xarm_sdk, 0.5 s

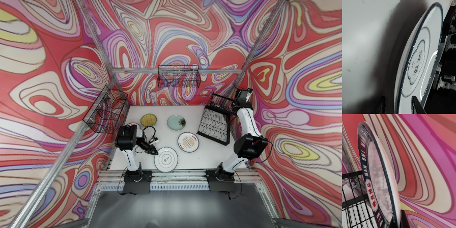R 440 -515 342, 49 -76 -43, -78 -60 17, 5. L 162 185 22, -37 -75 -55, -23 -50 83, 30. Camera -120 63 892, 64 -1 -77, 0 -100 0
right.set_servo_cartesian([439.9, -514.9, 342.5, 158.0, -62.4, -32.8])
right.set_gripper_position(49)
left.set_servo_cartesian([161.5, 184.6, 22.4, 123.4, 0.6, -26.0])
left.set_gripper_position(276)

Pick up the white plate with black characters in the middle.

right.set_servo_cartesian([440.8, -508.9, 316.6, 158.6, -63.4, -33.2])
right.set_gripper_position(0)
left.set_servo_cartesian([159.9, 177.7, 18.2, 122.7, 0.5, -25.3])
left.set_gripper_position(102)
